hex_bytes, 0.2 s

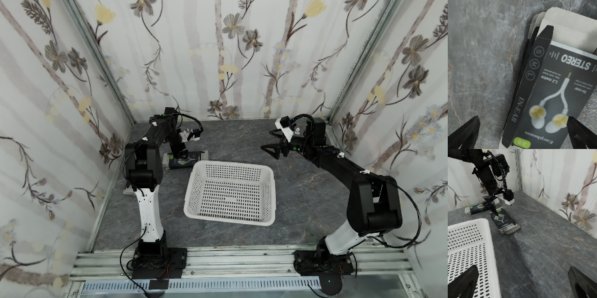R 172 659 556, -86 28 42, 47 10 88, 95. L -217 812 632, 16 97 19, 36 12 -92, 95. Camera 883, -1 79 61, 100 2 0

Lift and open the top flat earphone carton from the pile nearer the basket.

82C7D783888D8247D7000822817812797758916000
